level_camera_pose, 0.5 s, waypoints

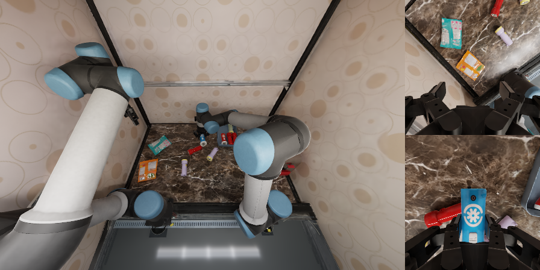R 1 749 599, 0 100 0, 99 0 17, 34. L -343 416 444, 0 100 0, 77 0 -64, 85. Camera 884, 0 77 64, 100 0 0
R500687400500600500599500517034 L414604361500600500577500436085

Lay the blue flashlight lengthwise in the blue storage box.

R544690445500600500600500499000
